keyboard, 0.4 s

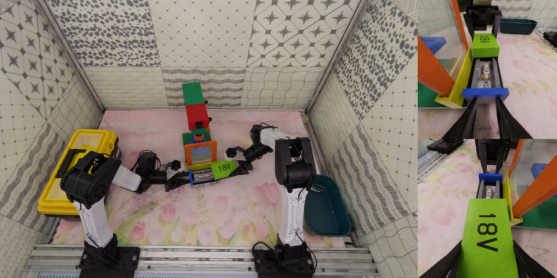R 86 825 466, -76 62 -20, -27 -1 96, 66. L -100 843 425, 91 38 17, 18 0 -98, 31. Camera 883, 0 80 60, 100 0 0

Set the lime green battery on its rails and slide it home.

R> a2 s2 i1 e5 j1 x41 L> x1
